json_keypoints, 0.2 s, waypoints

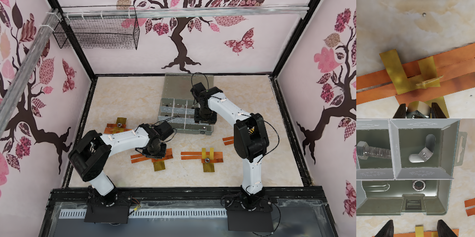R 357 -119 103, 10 -2 -99, -7 -100 1, 45. L 199 110 43, 6 0 -100, -8 -100 0, 25. Camera -180 -25 995, 53 3 -85, 3 -100 -2
{"right": {"points": [344.6, -117.2, 222.3, 359.4, -86.9, 102.7, 354.8, -151.5, 103.2]}, "left": {"points": [191.9, 110.8, 162.9, 196.9, 87.8, 43.1, 200.4, 132.6, 43.1]}}

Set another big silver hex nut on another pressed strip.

{"right": {"points": [364.5, -114.7, 173.8, 374.6, -90.6, 52.1, 370.5, -156.1, 56.6]}, "left": {"points": [192.9, 107.8, 147.1, 197.7, 93.2, 27.1, 199.9, 123.3, 27.3]}}
